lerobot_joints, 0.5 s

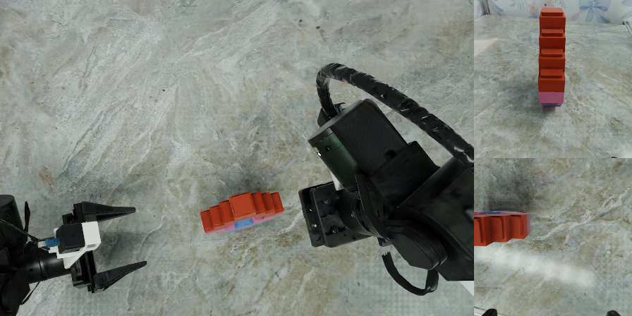R joints 38 86 87 -77 3 24, 246 -127 216, 20 11 -97, 23 -97 -6, 69. L joints 5 81 19 7 74 54, 228 159 103, 23 -95 -22, -97 -24 1, 79. Camera 152 2 742, 29 -1 -96, -4 -100 0
{"right_j1.pos": 38.0, "right_j2.pos": 86.2, "right_j3.pos": 87.4, "right_j4.pos": -77.4, "right_j5.pos": 2.9, "right_j6.pos": 23.5, "right_grip.pos": 75, "left_j1.pos": 5.3, "left_j2.pos": 81.1, "left_j3.pos": 19.3, "left_j4.pos": 7.4, "left_j5.pos": 74.2, "left_j6.pos": 53.7, "left_grip.pos": 86}

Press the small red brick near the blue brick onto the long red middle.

{"right_j1.pos": 38.1, "right_j2.pos": 85.8, "right_j3.pos": 87.1, "right_j4.pos": -77.0, "right_j5.pos": 2.8, "right_j6.pos": 23.5, "right_grip.pos": 76, "left_j1.pos": 5.4, "left_j2.pos": 80.3, "left_j3.pos": 20.6, "left_j4.pos": 3.6, "left_j5.pos": 75.6, "left_j6.pos": 54.9, "left_grip.pos": 86}
